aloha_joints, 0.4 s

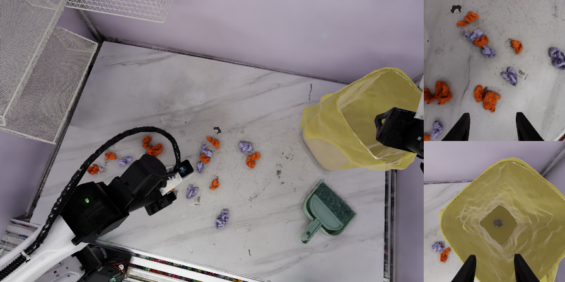R joints -3 113 135 -77 0 -1, 472 -326 320, 58 -3 -81, -4 -100 1, 42. L joints -33 77 63 -52 3 14, 255 124 153, 30 -27 -92, -75 -66 -5, 46. Camera 234 1 770, 25 6 -97, 22 -98 0
[-0.582, 1.349, 1.092, -0.911, 0.047, 0.248, 0.49, -0.057, 1.966, 2.356, -1.338, -0.006, -0.026, 0.45]

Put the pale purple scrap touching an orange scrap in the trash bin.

[-0.495, 1.207, 1.125, -0.989, -0.005, 0.178, 0.50, 0.100, 1.896, 2.231, -1.271, 0.055, 0.068, 0.50]
